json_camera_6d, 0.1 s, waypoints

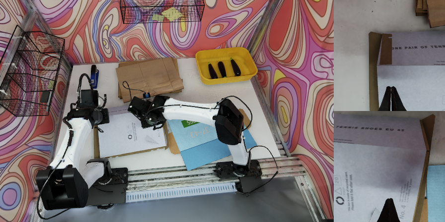R -75 46 899, -15 17 97, 96 -22 19, 0. L -310 31 889, -13 6 99, 98 -13 14, 0. Camera 918, 0 -50 -87
{"right": {"position": [-0.075, 0.046, 0.899], "rotation": [-0.245, -0.961, 0.127, 0.957, -0.219, 0.189], "gripper": 0.000}, "left": {"position": [-0.310, 0.031, 0.889], "rotation": [-0.137, -0.990, 0.043, 0.982, -0.130, 0.137], "gripper": 0.000}}

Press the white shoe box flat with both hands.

{"right": {"position": [-0.096, 0.060, 0.903], "rotation": [-0.150, -0.975, 0.166, 0.973, -0.117, 0.197], "gripper": 0.000}, "left": {"position": [-0.283, 0.040, 0.903], "rotation": [-0.107, -0.992, 0.072, 0.990, -0.100, 0.100], "gripper": 0.000}}
